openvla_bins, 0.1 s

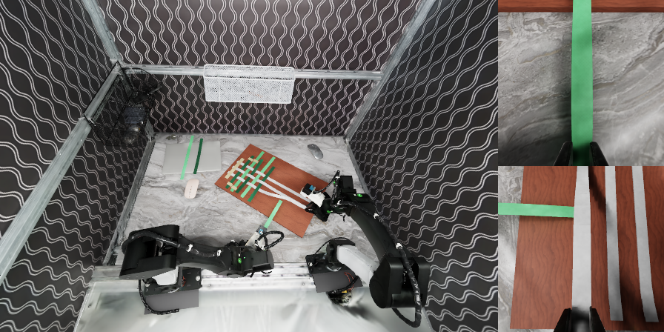R 251 177 872, -52 24 82, 55 -65 53, 14. L 22 323 825, 26 4 96, 86 45 -25, 14. Camera 885, 4 -60 -80

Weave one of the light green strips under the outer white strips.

129 129 129 128 129 128 25 133 123 133 127 128 128 20
